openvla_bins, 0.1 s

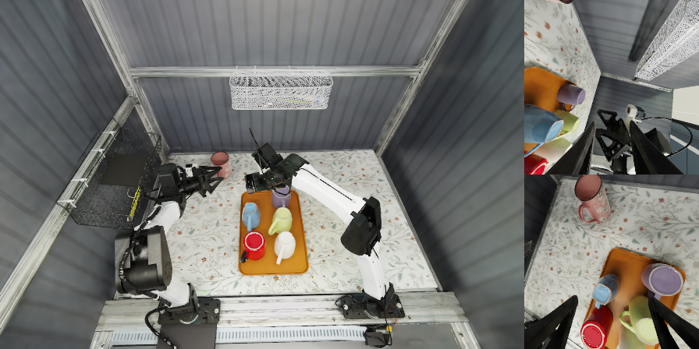R -8 39 857, -34 23 91, 91 -15 38, 91. L -162 -1 850, 78 -36 50, 0 -81 -59, 42. Camera 901, -1 -63 -78

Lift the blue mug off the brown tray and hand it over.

125 134 130 127 132 125 255 128 128 128 128 128 128 119
